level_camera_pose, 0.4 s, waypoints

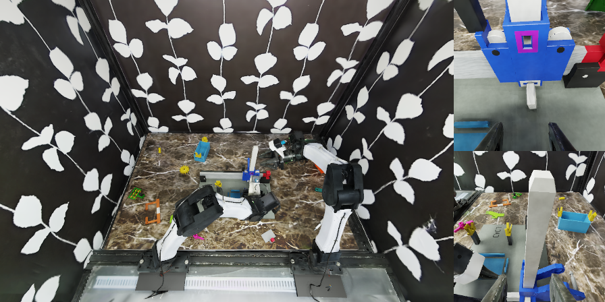R 170 686 510, -97 26 -2, -1 2 100, 39. L 127 823 424, 2 55 83, 100 2 -3, 43. Camera 883, 1 77 63, 100 -1 0
R543672377403526498499502600039 L532706356502555583600502497043

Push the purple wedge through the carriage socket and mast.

R543672378403524498499503600040 L532706356501555583600502497044
